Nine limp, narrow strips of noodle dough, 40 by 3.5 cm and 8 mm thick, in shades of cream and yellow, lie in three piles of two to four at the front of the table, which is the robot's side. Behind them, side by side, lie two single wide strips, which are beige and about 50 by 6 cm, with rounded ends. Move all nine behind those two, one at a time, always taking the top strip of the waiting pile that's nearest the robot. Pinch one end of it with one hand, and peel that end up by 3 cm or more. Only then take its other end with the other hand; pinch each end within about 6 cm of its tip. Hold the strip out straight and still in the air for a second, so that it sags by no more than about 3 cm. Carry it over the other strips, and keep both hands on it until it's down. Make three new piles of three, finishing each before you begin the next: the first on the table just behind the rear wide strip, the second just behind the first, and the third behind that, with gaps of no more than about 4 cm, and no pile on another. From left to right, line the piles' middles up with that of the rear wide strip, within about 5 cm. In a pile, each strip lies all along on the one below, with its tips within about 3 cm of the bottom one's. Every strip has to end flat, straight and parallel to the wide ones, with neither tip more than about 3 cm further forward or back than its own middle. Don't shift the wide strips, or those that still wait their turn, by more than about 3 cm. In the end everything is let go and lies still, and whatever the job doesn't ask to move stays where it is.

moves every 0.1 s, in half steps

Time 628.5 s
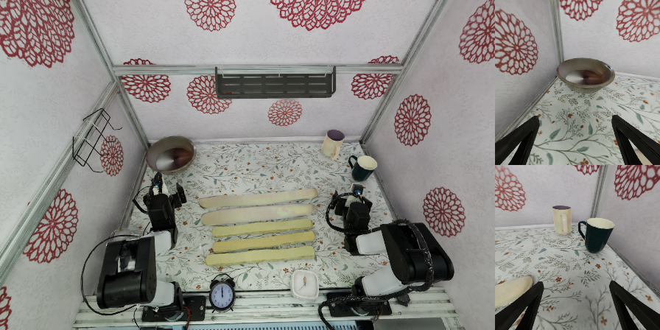C551 R606700373528527592596493472094 L419690377471525592595499530094

R493508494488494497500 L508512494489506503500
R487516488477486492500 L516524488478514505500
R471502484467470483493 L534522480467530516494
R457482483462456478493 L550512476461546523494
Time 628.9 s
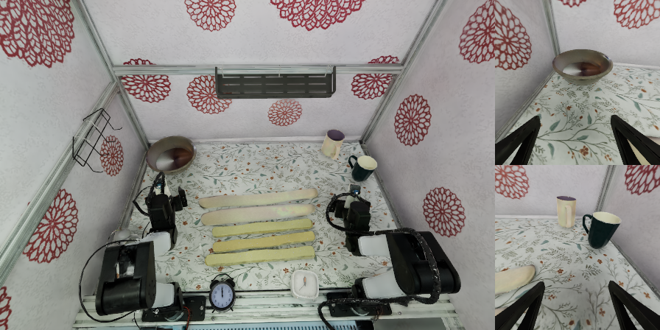C551 R604700371523535591597487481089 L422694375477534591597505523090

R447474480454444471491 L562504475455560532491
R439482472445436467495 L569502473448568534494
R433504462435432464492 L575510468443572537492
R432518451429430463494 L579520459438576538494
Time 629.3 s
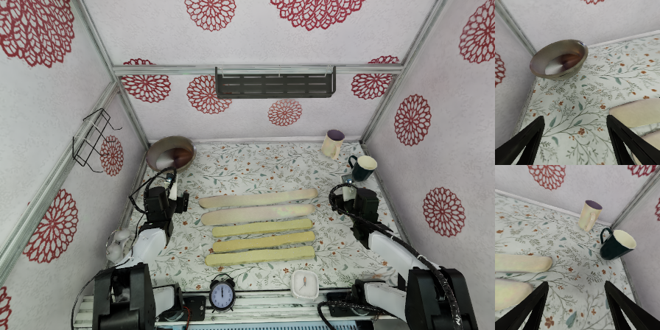C551 R596690371504549587595471512079 L431691373496550586597522491079

R434524445427430462492 L579526450437576537492
R433520441429428463495 L580526447437578537494
R433522441431428463492 L581524443437578537492
R431528439431426463494 L578526440434578539494
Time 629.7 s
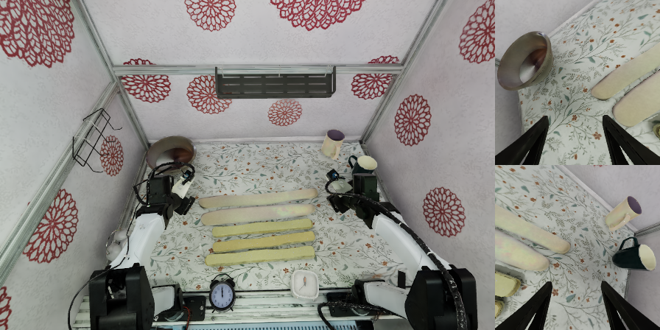C551 R587688369490573568578464550068 L441691369512573568581532451069

R434530435431426463491 L574528437434576539492
R439524434433428464494 L569522433434574539494
R443518433435428464492 L561518431434572539492
R445514432437428465495 L554514429436572541495
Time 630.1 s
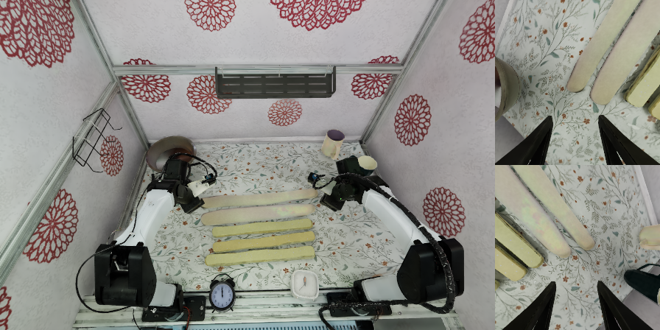C551 R576690365486591539548472583058 L454692364517591539551525418058

R452512432437430463492 L547512430436570541492
R460510432438434461495 L542510428437568542495
R471508439445442465494 L533508436445558537494
R479506445453450467500 L525504443450552532500
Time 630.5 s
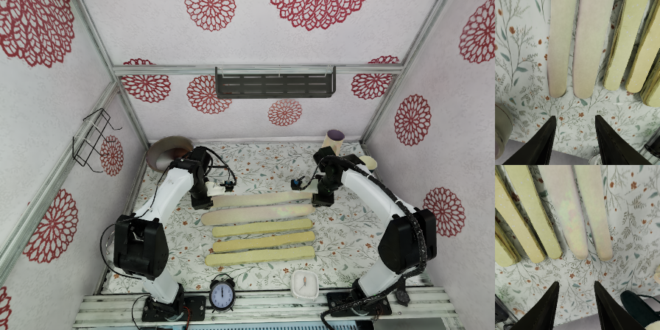C551 R566690362492599513515489598049 L463692360508599511518510402050

R490502458465462474500 L513502458464538526500
R493500471476472481500 L509500473475528518500
R502500476483482487500 L500500477482518512500
R508500477486490490500 L495498480488510507500
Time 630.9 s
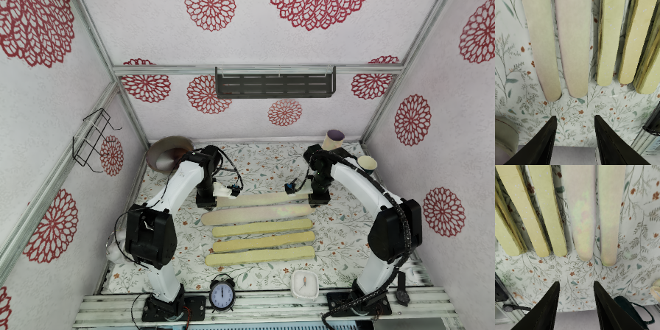C551 R563690361498600504502496600048 L466693359501600502504502400049

R508502477487494493500 L495498480490506506500
R508502479489496493500 L495498480490504506500
R505502481491496496500 L496498482491504504500
R505502483491496496500 L498498483491504504500
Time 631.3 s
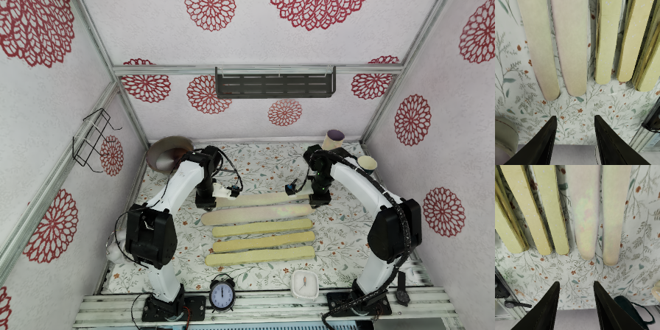C551 R564691360499600502501498600048 L465693358500600501503501400049

R504502485493496496500 L500498485493504502500
R503500490495498497500 L501500490496502501500
R502500494 L500502494
hold
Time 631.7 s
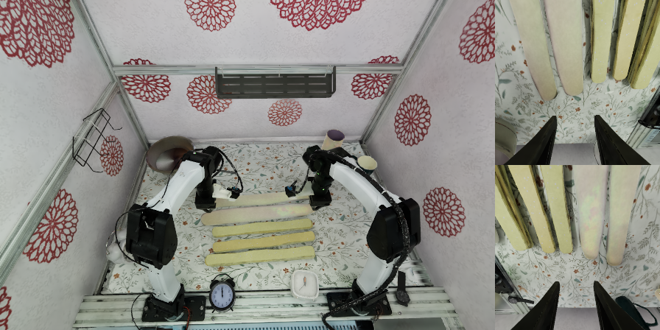C551 R564691359501600500499500600048 L465692357499600498502498400049

hold
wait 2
R496504493502500501500 L503504490
R492506483503498503500 L506508479502500499500
R486516451503496503500 L507518440
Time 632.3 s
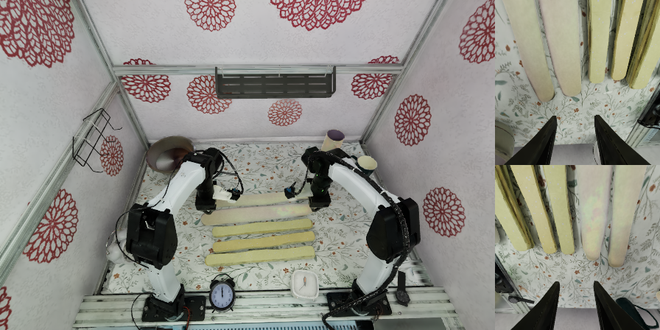C551 R564693357502600498498502600048 L465694354498600496501496400049

R483518421505494503500 L512518408505496497500
R478514395509494504500 L513512379509492496500
R474512386513496507500 L515510370512488495500
R474520388513498507500 L518520368512486495500
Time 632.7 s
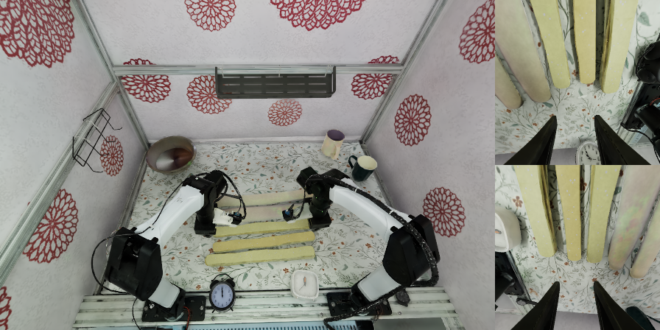C551 R560697338503600498489503599048 L467698332497600495499495400049

R473528392510500509500 L520528375510484494500
R477544422510504509500 L517546409510484492500
R481558447508506508500 L514560440508482492500
R491554473505510505500 L508558471505482495500
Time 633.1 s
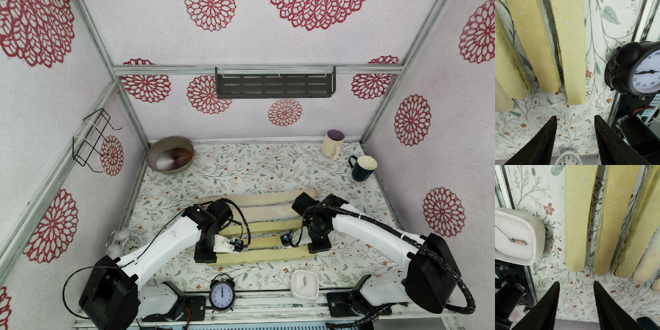C551 R558704323503600498485502599048 L468706315497600496500496400049

R497544487503510505500 L505546487503484497500
R496522499505508505500 L508524500505488495500
R497512503505506505500 L507512504505492495500
R495504503505506505500 L507506506505494495500
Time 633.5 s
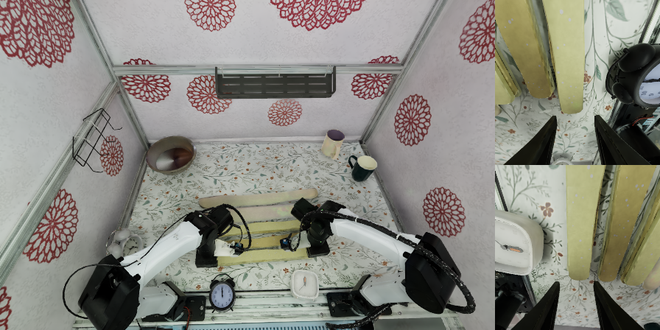C551 R558708322503600499487501599048 L468710314497600497504497400049

R498504501503504505500 L505504503503494495500
R498504499503504505500 L503504503503494497500
L502504501503496497500
L502504501
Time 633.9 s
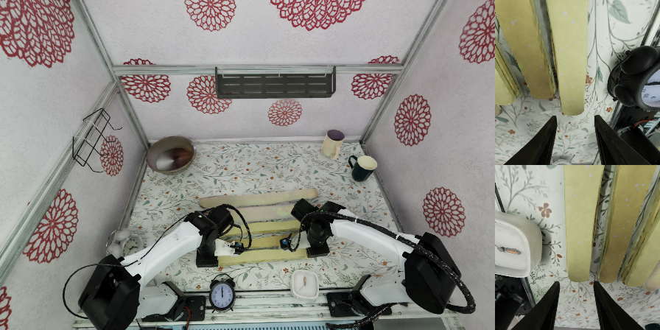C551 R558709322502600499488501599048 L468710314497600497505498400049

hold
R498496501 L504498501
L504498501
hold
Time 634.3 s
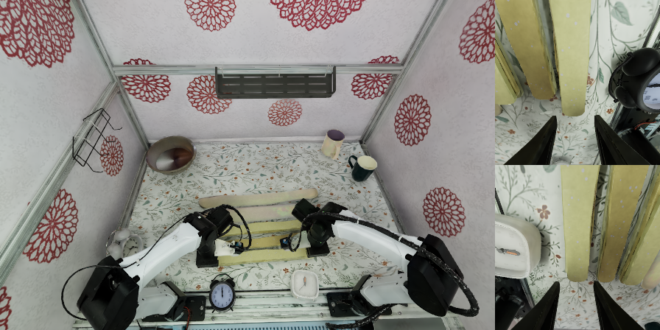C551 R558709322501600501489499599048 L468710314498600499506499400049

hold
hold
L504510507501500498500
L509520515503500497500
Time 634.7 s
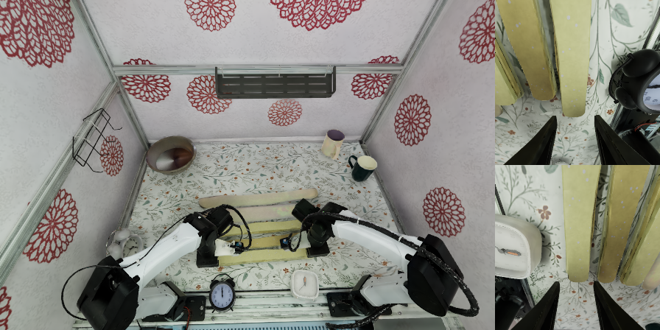C551 R558709322500600501489500599048 L469711314499600499506499400049

L507528514
L504532509
L501528504498500501500
L501522504
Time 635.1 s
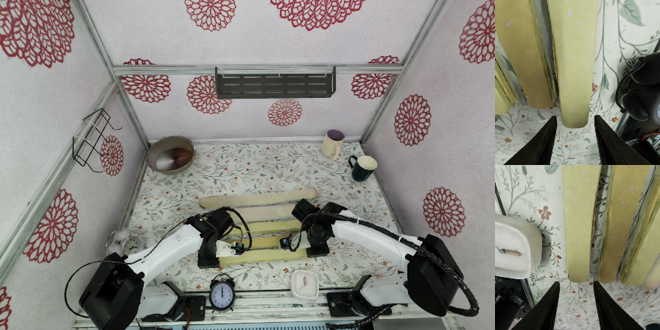C551 R558709322500600500489500599048 L469715315500600500506500400049

L499516502
L498514499
L498510499
L498506501
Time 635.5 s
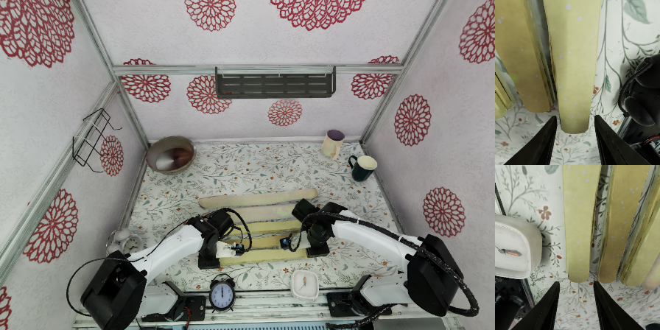C551 R558709322500600500489500599048 L469716315500600500506500400049

L499504502
L498504501
L498504499
L498504499
L498504499
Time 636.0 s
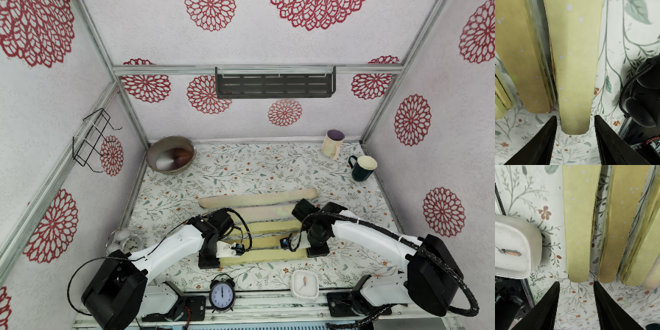C551 R558709322500600500489500599048 L469717315500600499506499400049

hold
hold
hold
hold
L498500499498500501479
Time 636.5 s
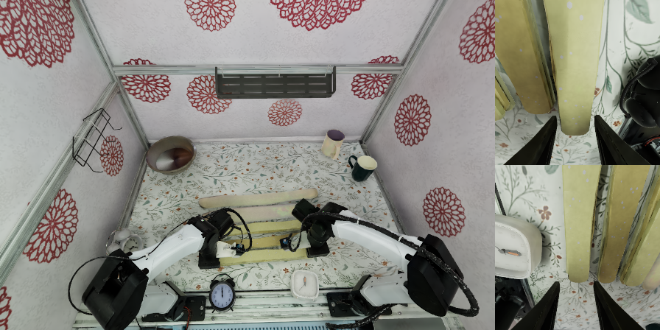C551 R558709322500600500489500599048 L469717315499600499507499400044

L500500500498500501479
L500500500499502502489
L500498500499502502493
L500498500499502502493
L500498500500502500493
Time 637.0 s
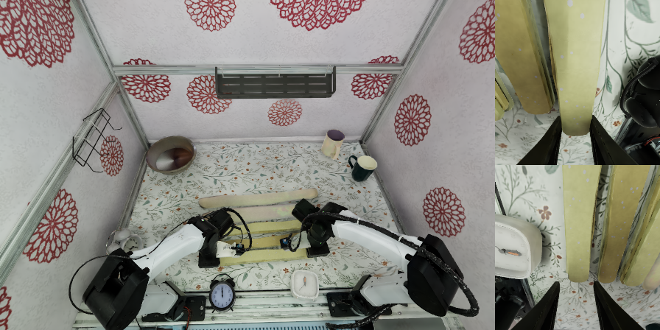C551 R558709322500600500489500599048 L469717315499600498507498400035

L497488495497502503490
L492476490495500505490
R498510506 L499456489495500505490
R497522512502502501500 L508438494
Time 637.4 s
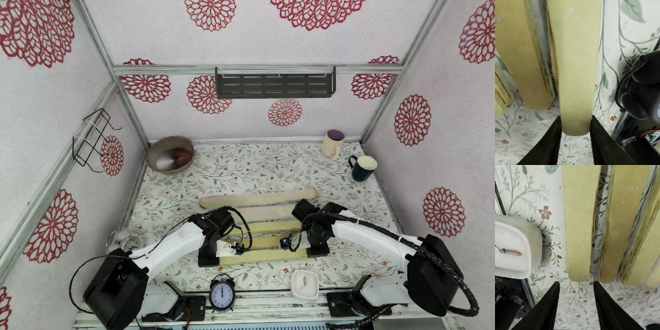C551 R558709322500600500489500599048 L469714315498600496506497400035

R497532510 L518438501502500501490
R497538510 L526444505505498497490
R497534510 L518464503503496497490
R496526509500500500500 L508478502502494499490
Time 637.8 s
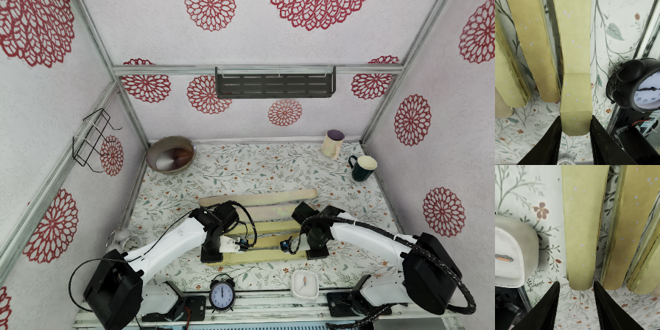C551 R558713321501600500489500599048 L473707316499600498504498400035

R496520509 L502488499
R498516508 L501490498
R501514504 L502490501
R499510504 L502490501
